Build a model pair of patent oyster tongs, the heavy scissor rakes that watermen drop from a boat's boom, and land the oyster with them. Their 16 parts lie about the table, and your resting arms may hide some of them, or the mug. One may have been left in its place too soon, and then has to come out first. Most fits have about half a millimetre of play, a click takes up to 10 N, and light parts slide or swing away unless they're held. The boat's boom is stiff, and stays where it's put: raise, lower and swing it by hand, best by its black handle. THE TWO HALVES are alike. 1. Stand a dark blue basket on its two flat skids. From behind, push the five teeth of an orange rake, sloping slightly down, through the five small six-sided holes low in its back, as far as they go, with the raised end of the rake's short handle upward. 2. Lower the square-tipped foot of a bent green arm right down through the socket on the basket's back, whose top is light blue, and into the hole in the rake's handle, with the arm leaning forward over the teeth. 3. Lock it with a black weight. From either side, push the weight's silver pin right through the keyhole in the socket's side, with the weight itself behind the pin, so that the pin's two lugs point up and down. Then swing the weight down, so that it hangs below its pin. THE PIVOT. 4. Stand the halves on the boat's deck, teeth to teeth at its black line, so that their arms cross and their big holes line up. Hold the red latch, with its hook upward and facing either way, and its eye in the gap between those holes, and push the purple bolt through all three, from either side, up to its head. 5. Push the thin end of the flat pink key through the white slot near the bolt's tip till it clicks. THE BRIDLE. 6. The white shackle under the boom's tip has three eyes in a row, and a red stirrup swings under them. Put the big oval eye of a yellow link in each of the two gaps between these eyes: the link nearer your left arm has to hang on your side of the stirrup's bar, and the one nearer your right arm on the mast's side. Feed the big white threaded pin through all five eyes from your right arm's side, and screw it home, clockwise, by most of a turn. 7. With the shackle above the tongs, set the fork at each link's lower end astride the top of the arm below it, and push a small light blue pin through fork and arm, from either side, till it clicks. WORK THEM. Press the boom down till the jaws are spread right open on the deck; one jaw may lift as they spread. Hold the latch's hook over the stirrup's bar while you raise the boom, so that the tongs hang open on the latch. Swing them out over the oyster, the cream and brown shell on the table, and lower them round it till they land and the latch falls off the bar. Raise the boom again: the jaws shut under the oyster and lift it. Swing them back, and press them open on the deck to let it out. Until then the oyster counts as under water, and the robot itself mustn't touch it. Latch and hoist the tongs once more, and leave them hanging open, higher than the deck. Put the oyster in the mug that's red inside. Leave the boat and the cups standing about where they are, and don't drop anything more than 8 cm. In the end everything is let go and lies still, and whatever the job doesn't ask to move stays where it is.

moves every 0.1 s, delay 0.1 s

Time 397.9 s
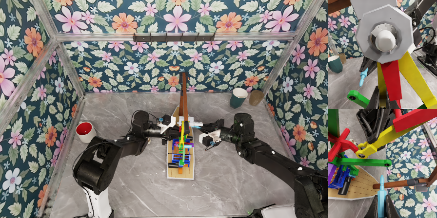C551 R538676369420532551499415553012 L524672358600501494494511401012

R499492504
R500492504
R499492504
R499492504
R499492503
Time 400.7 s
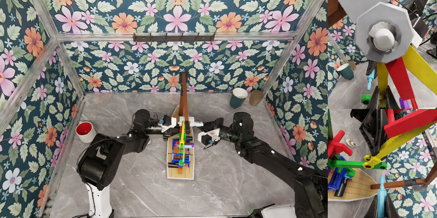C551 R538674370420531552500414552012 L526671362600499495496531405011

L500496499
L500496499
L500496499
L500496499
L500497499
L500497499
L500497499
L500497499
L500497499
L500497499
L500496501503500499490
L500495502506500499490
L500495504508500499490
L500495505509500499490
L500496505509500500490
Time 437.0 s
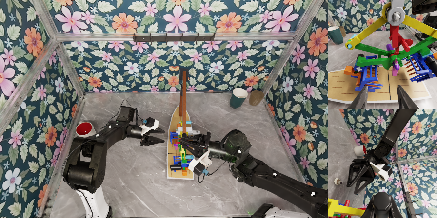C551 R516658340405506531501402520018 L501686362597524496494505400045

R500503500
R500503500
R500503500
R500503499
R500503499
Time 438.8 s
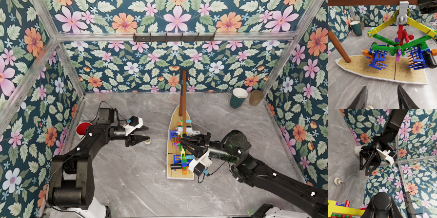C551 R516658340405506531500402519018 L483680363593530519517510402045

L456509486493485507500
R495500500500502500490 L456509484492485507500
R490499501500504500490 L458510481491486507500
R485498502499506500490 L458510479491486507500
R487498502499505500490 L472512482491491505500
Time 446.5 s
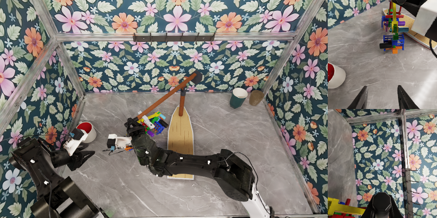C551 R464664369458506591507401510018 L427675341556558559571502430045

R500497499
R500498499
R500498500
R500498500
R500498500
hold
R500498500
hold
R500498500
R500498500
R500498500
R500504501501501499490
R499510501501501497490
R499515502502501496490
R499521503502501494490
R499526504503501492490
R499532504504501491490
R499536505505501490490
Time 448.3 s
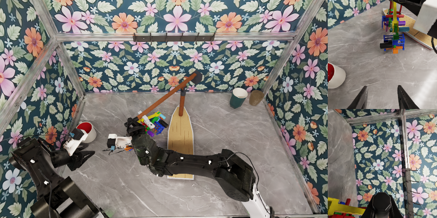C551 R464664369458506590508401510018 L427675341556558559571502430045

R499540506505502488490
R499540506505502489490
R500539506505502489490
R501538506505501489490
R501538506504501489490
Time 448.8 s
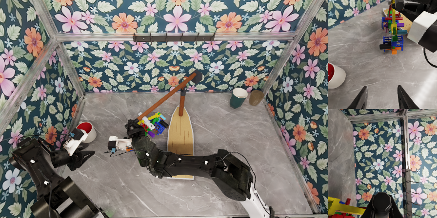C551 R464668370458505591504400507018 L427675341556558559571502430045

R501537506504501489490
R501538506504502489490
R501539507504502489490
R502540507504502488490
R502537506503501489490
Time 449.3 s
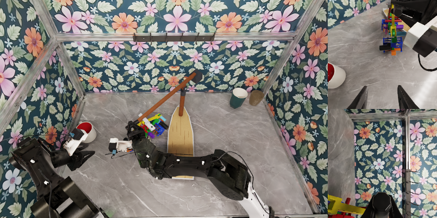C551 R464671370459504591501400504018 L427675341556558559571502430045

R502534505503501490490
R502532505502501491490
R502532505502501491490
R502532505502501491490
R502532505502501491490
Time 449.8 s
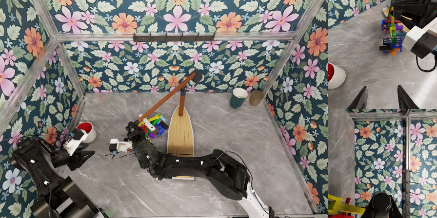C551 R464672370459503591500400503018 L427675341556558559571502430045

R502528505502501492490
R501522504500501493490
R501516503499501495490
R501513502498500496490
R501512501498500496490
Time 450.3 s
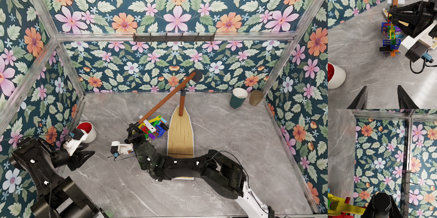C551 R464676371460501591495400500018 L427675341556558559571502430045

R501511501498500497490
R501511501498500497490
R501511501498500497490
R501511501498500497490
R501510501498500497490
R501510501498500497490
R501509501498500497490
R501508501498500498490
R500508500498500498490
R500508500498500498490
R500508500
R500508500
R500507500
R500507500
R500507500
R500506500
R500506500
R500506500
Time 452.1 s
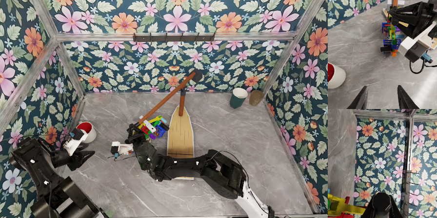C551 R464677371460502591495400500018 L427675341556558559571502430045

R500505500
R500504500
R500504500
R499503500
R499502500
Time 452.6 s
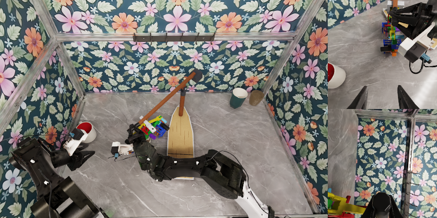C551 R464678371460503592493400500018 L427675341556558559571502430045

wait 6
R500504499501500499490
R501507499501499498490
R502510499502499497490
R502511499503499496490
R501509499503499497490
R500506499
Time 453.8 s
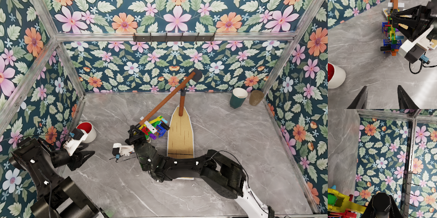C551 R465680371460503591491400499018 L427675341556558559571502430045

R500503499
R499502499
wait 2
R500504500
R501507501
R501509501502499498490
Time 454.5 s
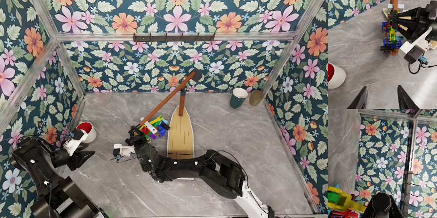C551 R465681371460503591490401499018 L427675341556558559571502430045

R501511500
R500509500
R499508500
R499508499
R499508499
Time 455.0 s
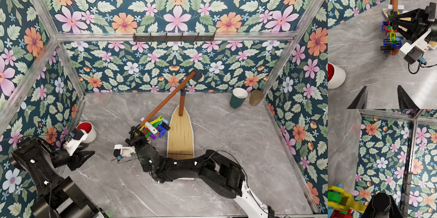C551 R466682371459503591489401498018 L427675341556558559571502430045

R499508499
R499507499
R499507499
R499508499
R499508499
R499507500
R499507499
R499508499
R499508499
R498502499499499501490
R498496498497499503490
R497490498496498505490
R497485498494498507490
R497479497493498509490
R496474496492498511490
R496468496492497514490
R496462497492497517490
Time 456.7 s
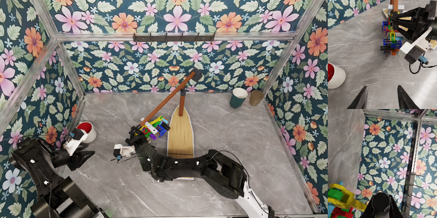C551 R466682371460508591486401503019 L427675341556558559571502430045

R495457497493497519490
R494451496493497522490
R493446496494497524490
R494443496494497526490
R494440497494497527490
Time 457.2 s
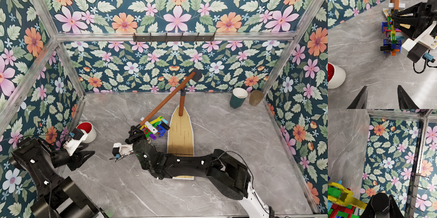C551 R466680370461516591486402511020 L427675341556558559571502430045

R494438497494496528490
R494437497494496529490
R495436498494497529490
R495436499494497529490
R496436500494497530490
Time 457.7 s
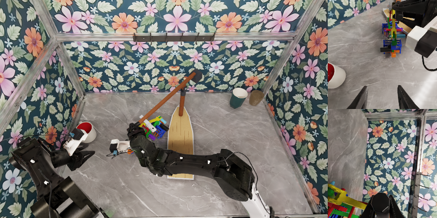C551 R465674369460519589491402517020 L427675341556558559571502430045

R497436500495497530490
R498436501495497530490
R499435502494498531490
R500434502494498531490
R501433503494498532490
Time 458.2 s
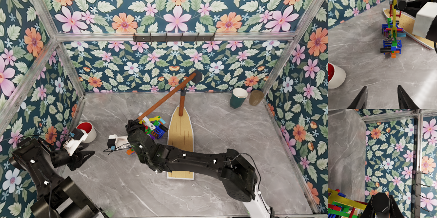C551 R464667369459523588498403524020 L427675341556558559571502430045

R502433504494498532490
R502433505494498532490
R503432506494499532490
R505429507493499533490
R507426508492499534490
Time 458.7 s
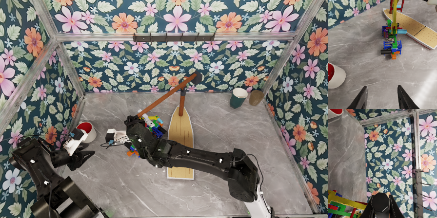C551 R464659369457525587505405530020 L427675341556558559571502430045

R509424509492499535490
R510424510492500536490
R512424511492500536490
R513425513491500536490
R515425514491501536490
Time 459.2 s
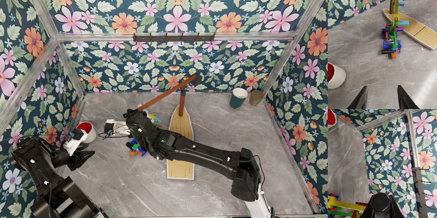C551 R465649370455528584514409538020 L427675341556558559571502430045

R517425515491501536490
R515435514493502533490
R512445513496502530490
R511451512497503528490
R510453512498503528490
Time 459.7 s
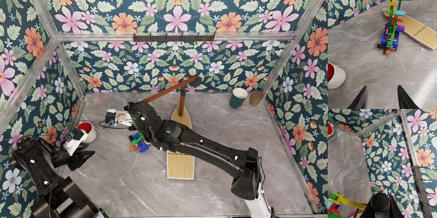C551 R467641371452530582521413545020 L427675341556558559571502430045

R510452512498503528490
R510452512498503528490
R510452512498503528490
R510452512498503528490
R510452512498503528490
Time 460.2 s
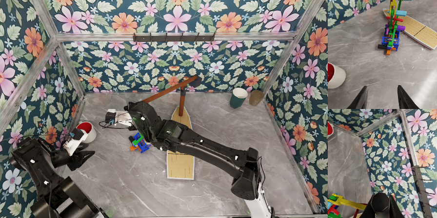C551 R467641371452531582521413545020 L427675341556558559571502430045

R510452512498503528490
R510452512498503528490
R510452512498503528490
R510452512498503528490
R500500500500500500490
hold
R501498501
R501495503
R501492504500501505490
R501491504500501505490
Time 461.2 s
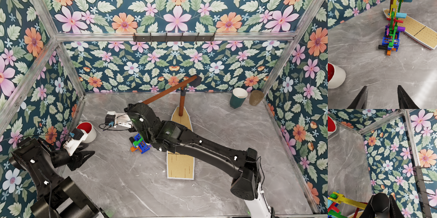C551 R467643370453533582517412545020 L427675341556558559571502430045

R501491504500501505490
R501493503500500504490
R500497501500500502490
R500499500500500501490
R500498501
R500498501
R500497501
R500497501
R500497501
R500497501
R500497501
R500497501
R500497501
R500497501
R500497501
R500497501
R500497501
R500497501
R501494502502501504490
R502492502504502505490
R503489503505503507490
R504483504506504510490
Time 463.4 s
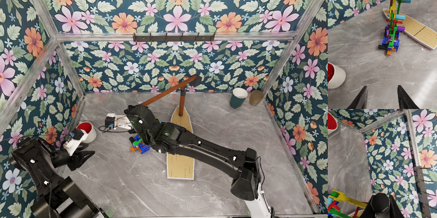C551 R467645370453533582515412544020 L427675341556558559571502430045

R506476505507504513490
R507471506508505515490
R508465507508506518490
R509461508509507519490
R509461508508507519490
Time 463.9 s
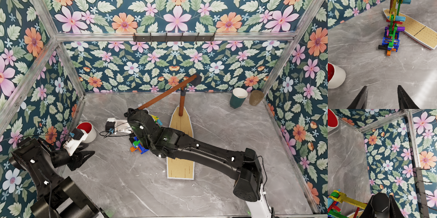C551 R466648369453530583514409540020 L427675341556558559571502430045

R509460507507507518490
R510460507506507517490
R510460507506507516490
R510461506505507516490
R511461506505507516490
R511461506505507516490
R510462506505507516490
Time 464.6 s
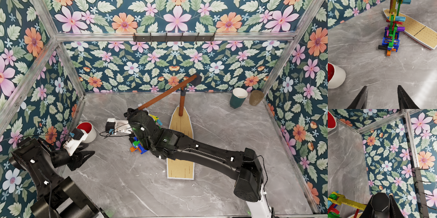C551 R466648369453528584515409539020 L427675341556558559571502430045

R510462506505506515490
R510462506505506515490
R510462506505506515490
R510463506505506515490
R510463506505506515490
R509465505505506514490
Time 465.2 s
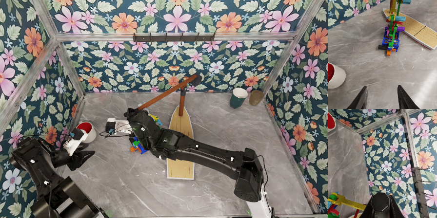C551 R466648369452527584517409538020 L427675341556558559571502430045

R509467505504506512490
R507473504504505509490
R506480503504504505490
R505485503503503503490
R504487502503502502490
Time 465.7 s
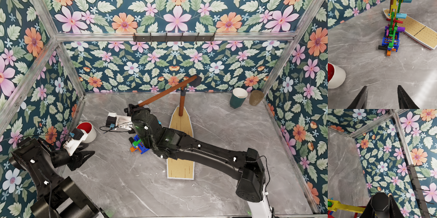C551 R467643370453521586527411537020 L427675341556558559571502430045

R504488502503502502490
R504488502503502501490
R504489502503502501490
R503490502
R503491501
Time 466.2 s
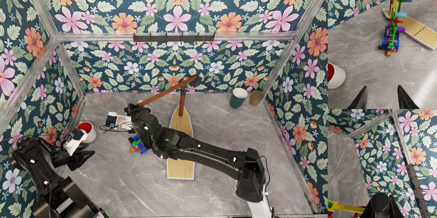C551 R467642370453520586528411536020 L427675341556558559571502430045

R502492501
R502493501
R502495501
R501496500
hold
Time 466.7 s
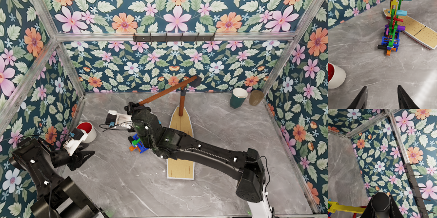C551 R468640370455518587530411534019 L427675341556558559571502430045

hold
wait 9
R499502500
R500499501499499500490
R500497501
R501494502498499501490
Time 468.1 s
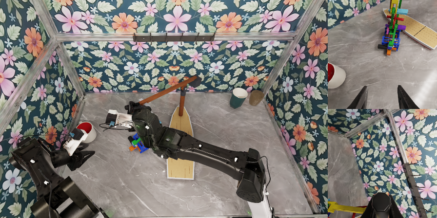C551 R468639370455518588530411533018 L427675341556558559571502430045

R501493502498498503490
R501492503498498504490
R500492503498498504490
R501490503497498505490
R501489504497498505490
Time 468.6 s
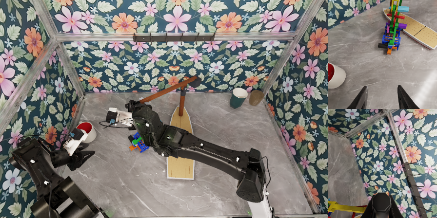C551 R469637371455519587531412535018 L427675341556558559571502430045

R501489504497498505490
R501489504498498505490
R501490504498498505490
R501490504498498505490
R501489504498498505490
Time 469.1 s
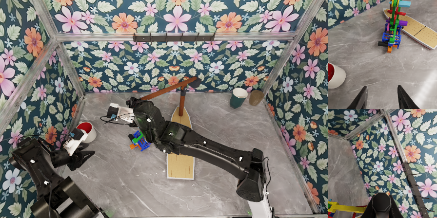C551 R470634371454520587534414538018 L427675341556558559571502430045

R501488505498498505490
R501488505498498506490
R500489505498498506490
R499492504499499505490
R498494504499498504490
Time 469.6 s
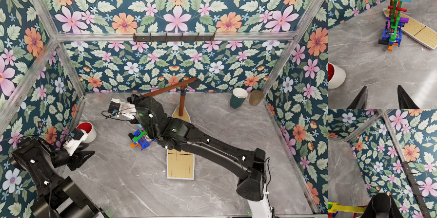C551 R472630372453520586537416540018 L427675341556558559571502430045

R497497503500498503490
R496498503500498503490
R496499503500498502490
R496499503
R496499503
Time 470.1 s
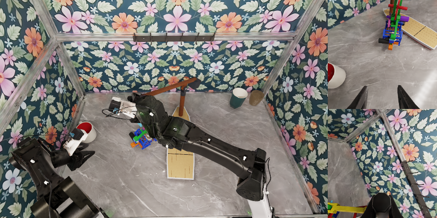C551 R472629372453520586538417540018 L427675341556558559571502430045

R495500503
R495501502
R495502502
R495503501
R494503501
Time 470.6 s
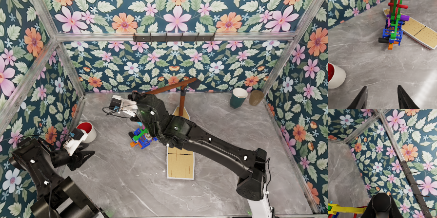C551 R472628373453520586540418540018 L427675341556558559571502430045

R495503501
R495503501
R494504500
R495505500
R495505499
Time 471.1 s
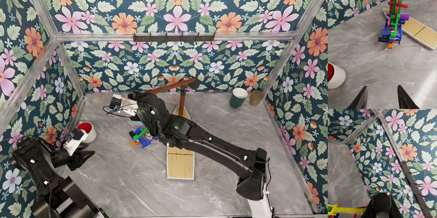C551 R472627373453519586541418540018 L427675341556558559571502430045

R495506499
R495506499
R500504495500497499490
R506503490500495499490
R511503486500493498490
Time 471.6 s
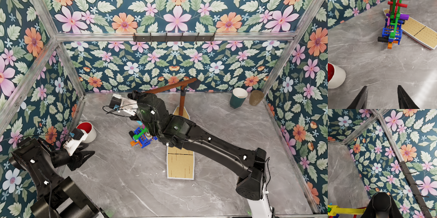C551 R472627374453517586541418539018 L427675341556558559571502430045

R516503480499491497490
R519503477499490497490
R521503476499489497490
R523504475499487497490
R525504474499487497490
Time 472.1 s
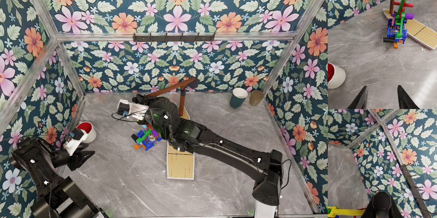C551 R477627368443516581537418543018 L427675341556558559571502430045

R526504474500486497490
R527504475500487497490
R527505476500487497490
R527505477501487497490
R528506478501487497490
